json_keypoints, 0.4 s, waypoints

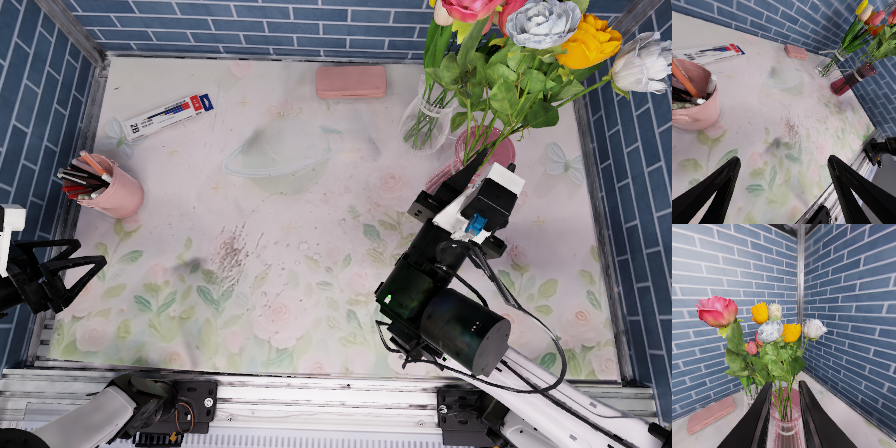R 317 -180 373, 83 -54 13, -55 -84 -1, 28. L 236 380 196, 59 -59 -54, -35 -80 49, 92. Camera 146 -9 747, 26 0 -96, 3 -100 1
{"right": {"points": [217.8, -114.6, 357.9, 330.4, -159.7, 373.7, 304.4, -199.6, 373.0]}, "left": {"points": [165.0, 451.2, 260.9, 216.4, 335.1, 223.1, 255.5, 424.5, 168.0]}}

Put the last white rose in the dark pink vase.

{"right": {"points": [217.8, -115.7, 363.1, 330.5, -160.3, 379.4, 304.5, -200.4, 379.3]}, "left": {"points": [165.2, 451.4, 261.1, 216.6, 335.3, 223.4, 255.7, 424.7, 168.3]}}
